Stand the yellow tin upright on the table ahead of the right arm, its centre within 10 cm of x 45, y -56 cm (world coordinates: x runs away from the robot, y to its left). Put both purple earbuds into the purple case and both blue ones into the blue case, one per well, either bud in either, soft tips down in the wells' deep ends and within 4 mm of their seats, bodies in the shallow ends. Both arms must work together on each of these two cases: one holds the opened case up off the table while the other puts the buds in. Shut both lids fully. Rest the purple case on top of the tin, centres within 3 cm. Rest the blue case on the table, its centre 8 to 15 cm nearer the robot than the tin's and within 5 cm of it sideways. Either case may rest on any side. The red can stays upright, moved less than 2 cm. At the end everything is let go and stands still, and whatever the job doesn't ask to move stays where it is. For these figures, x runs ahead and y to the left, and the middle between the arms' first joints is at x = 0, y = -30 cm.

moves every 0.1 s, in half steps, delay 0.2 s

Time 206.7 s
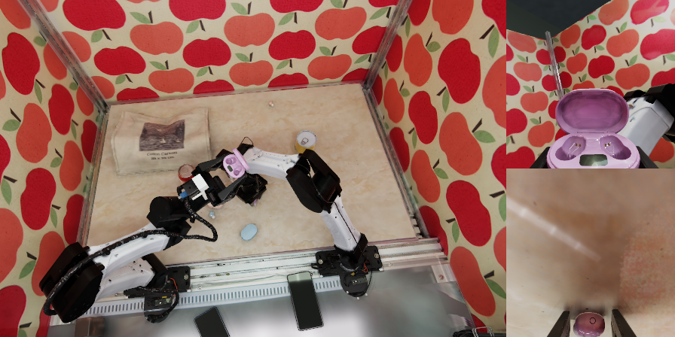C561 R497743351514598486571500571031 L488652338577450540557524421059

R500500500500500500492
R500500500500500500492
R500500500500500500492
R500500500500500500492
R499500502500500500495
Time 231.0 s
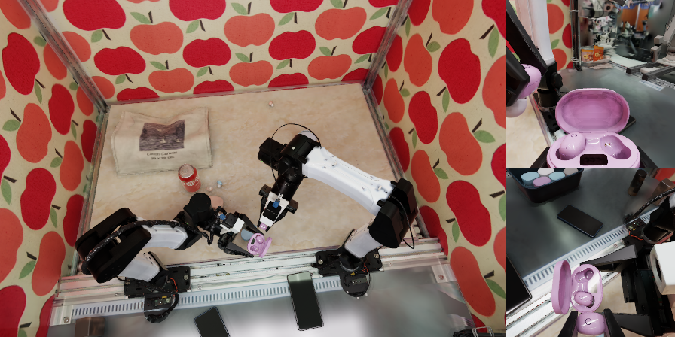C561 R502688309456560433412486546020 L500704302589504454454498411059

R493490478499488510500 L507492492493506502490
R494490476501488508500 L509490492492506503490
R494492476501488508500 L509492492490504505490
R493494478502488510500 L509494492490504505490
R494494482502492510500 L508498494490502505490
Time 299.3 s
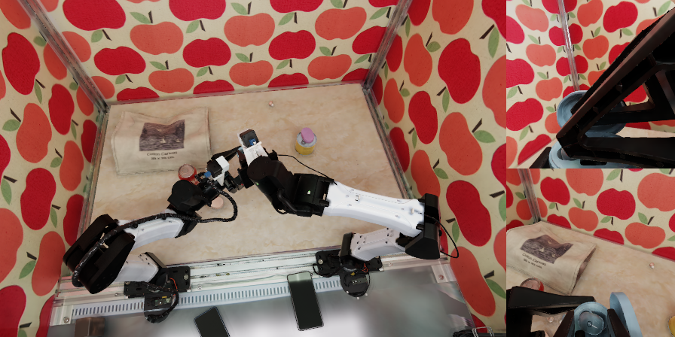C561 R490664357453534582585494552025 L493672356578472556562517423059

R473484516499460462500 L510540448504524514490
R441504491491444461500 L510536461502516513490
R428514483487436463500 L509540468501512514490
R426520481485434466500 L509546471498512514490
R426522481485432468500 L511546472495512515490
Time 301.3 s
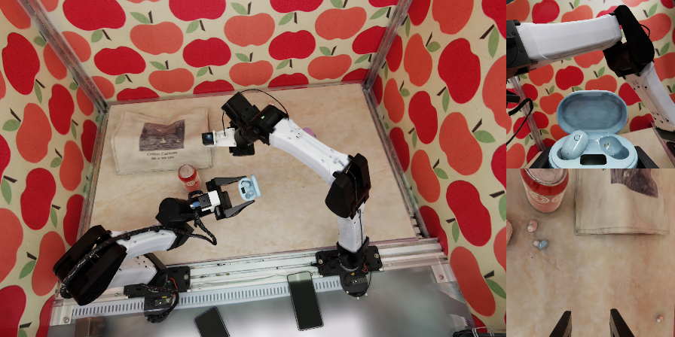C561 R478696379459587526485465593030 L495670331592465518531534411059

R440580450479430497500 L522494508491506508490
R439578448479432497500 L525500511488506511490
R439578445477434499500 L527502515485504511490
R444554446479446506500 L525510517484502513490
R445548444478450507500 L526514519482502511490
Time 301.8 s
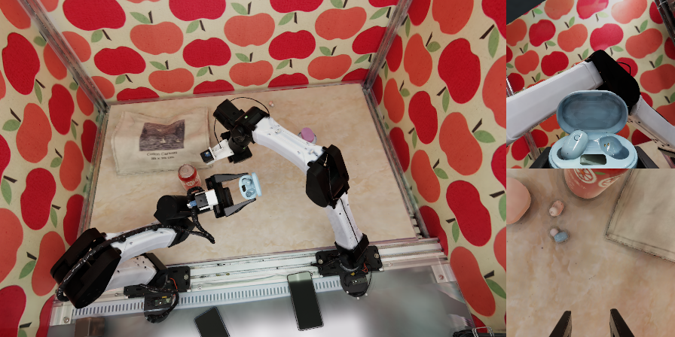C561 R475714379468594509452476584030 L496662329591460512528539413059

R446542443479456509500 L527516521481502513490
R445540444478458510500 L526514522481502513490
R446540443478464510500 L526518522480502514490
R446534443478468513500 L527520524480502514490
R445526442480472514500 L527520524478502513490
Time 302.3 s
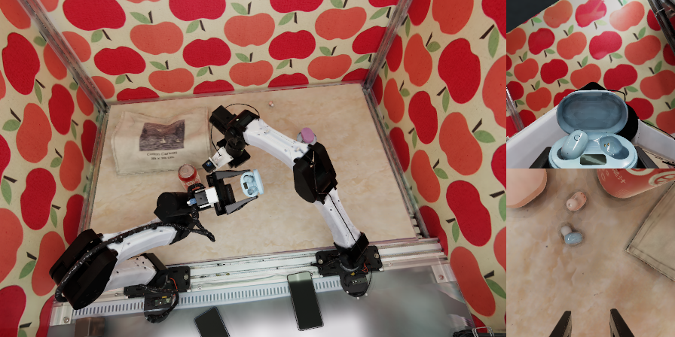C561 R473724378474596501435482574030 L497657328590458509528541413059

R445520442480474514500 L527520524478500513490
R446520443480476514500 L526522525478500513490
R445522444478478516500 L526526528477500514490
R446522446478480516500 L526524528477500514490
R446522446478480516500 L526524528477500514490
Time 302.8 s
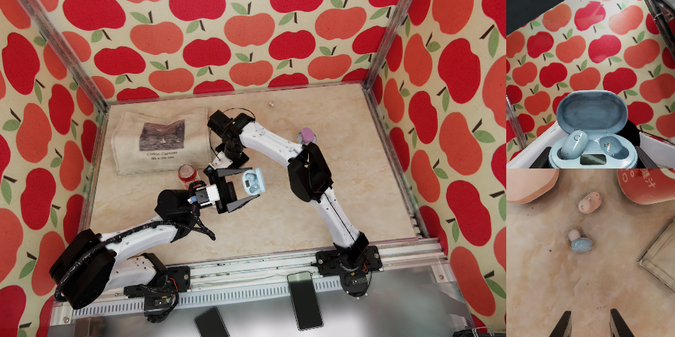C561 R473729377476597498429484568030 L498654328590458507527541413059

R446518446478482516500 L526528528477500514490
R446512446478484516500 L525532527477500514490
R447506449480486517500 L523536525477500514490
R447502449481486518500 L523538525478498516490
R448502450481486518500 L522538527478498516490
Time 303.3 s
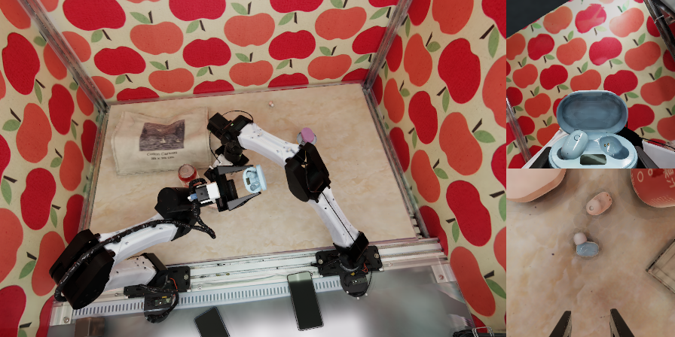C561 R472732377478597496426486566030 L499652328590457507527541413059

R448502450480486517500 L522538527478498516490
R453502454480488517500 L520534525480498514490
R463500463483492514500 L517530523481498513490
R480496475485496511500 L511524518487498509490
R487492484489498509500 L507516514490498505490
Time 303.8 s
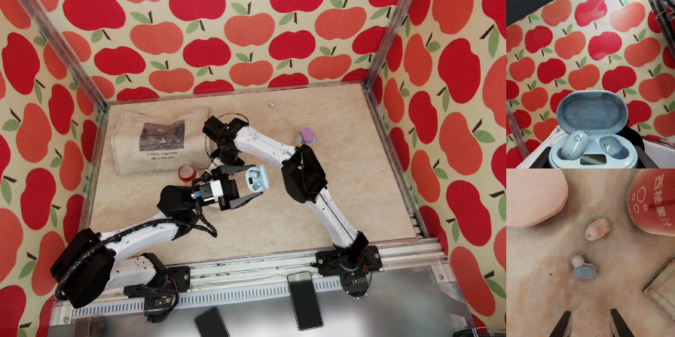C561 R468733373475597492424486563030 L500654330592461509525538411059

R492494491492498506500 L503510508495498503490
R495496496496500505500 L500502503
hold
L498494496
L497492495
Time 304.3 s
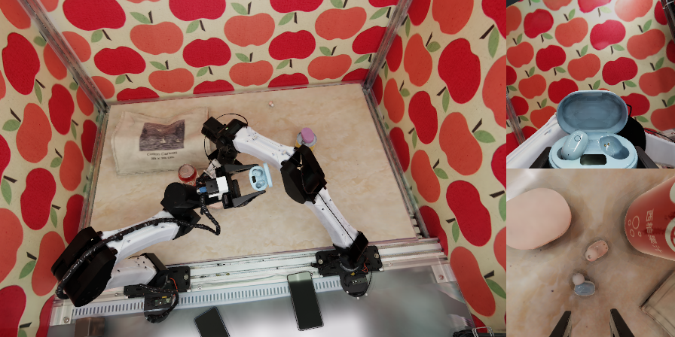C561 R465732370471595486423486562030 L502658332593465512524533409059

L497492495
L497492495
L497492495
R503502500 L498494496
R503502500 L498496499
R504502498
R506502500
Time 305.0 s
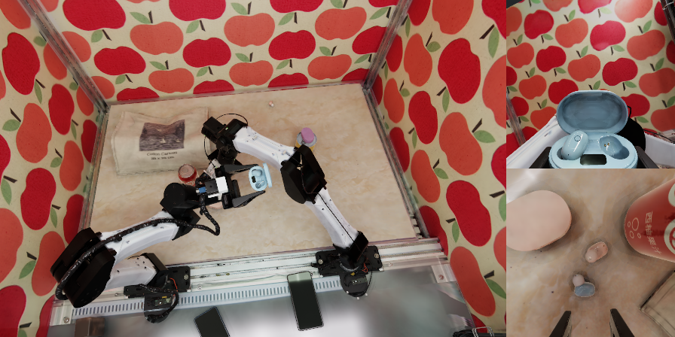C561 R465732370471594486423485562030 L501657332593465512524533409059

hold
R502496501
R499494502
R500494503
R500494503
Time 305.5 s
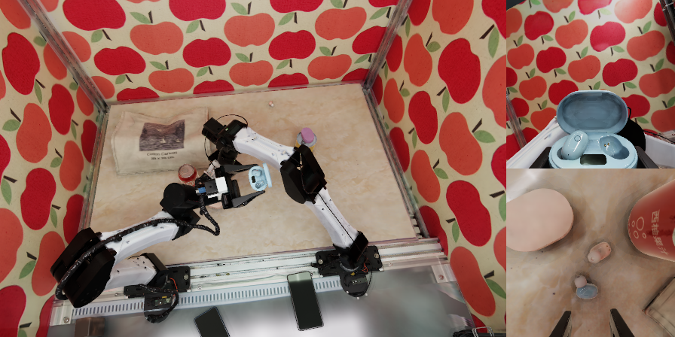C561 R466733370471595485423486562030 L501657331593464512525534409059

R500494503
R500494503
R499508502502502501500
R497520500500504500500
R498520499
R496518499
R494522500502504501500
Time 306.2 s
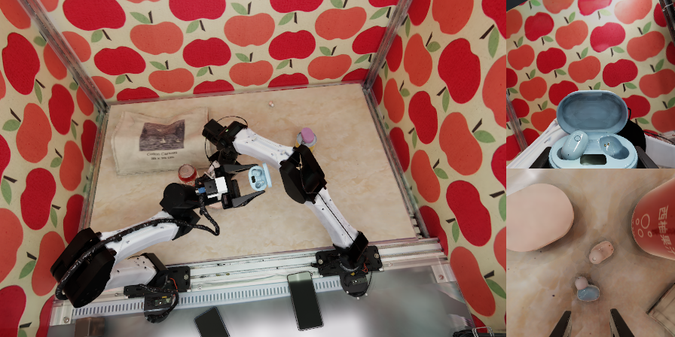C561 R466735370472595486423487563030 L501657331593464512525534409059

R496520499
R494520498
R491516498
R491516498
R493518496
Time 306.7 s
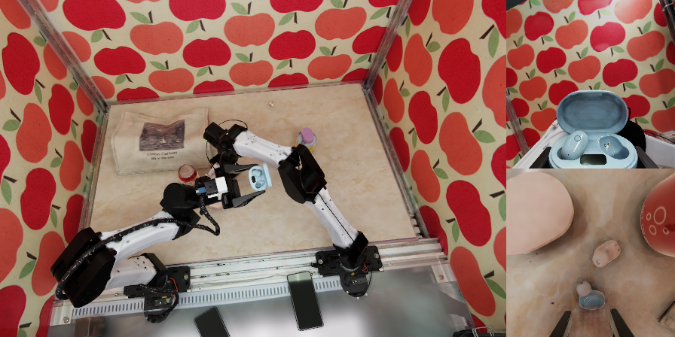C561 R466739370472595486425487564030 L501657331593464512525534409059

R494522495
R495520493
R497518492
R497516492
R497516492
